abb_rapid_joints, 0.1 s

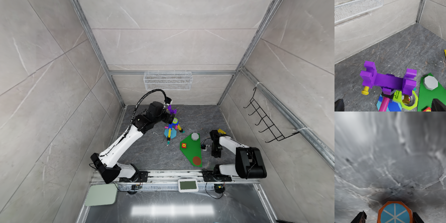R joints 0 79 34 -51 14 -70, 159 -348 25, -11 -24 -96, 94 -34 -2, 53. L joints -41 79 89 -40 -5 0, 322 50 380, 71 -50 -49, -59 -81 -3, 95. Camera -122 65 910, 65 -1 -76, -1 -100 0
T_ROB_R: MoveAbsJ [-0.3,79.3,33.6,-50.9,14.2,-69.6], vmax, fine, tool0;
T_ROB_R: g_MoveTo 53.3;
T_ROB_L: MoveAbsJ [-40.5,78.5,89.4,-40.3,-5.3,0.4], vmax, fine, tool0;
T_ROB_L: g_MoveTo 94.8;

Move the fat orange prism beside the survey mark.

T_ROB_R: MoveAbsJ [-0.5,79.7,32.8,-48.2,14.8,-70.2], vmax, fine, tool0;
T_ROB_R: g_MoveTo 54.2;
T_ROB_L: g_MoveTo 95.2;
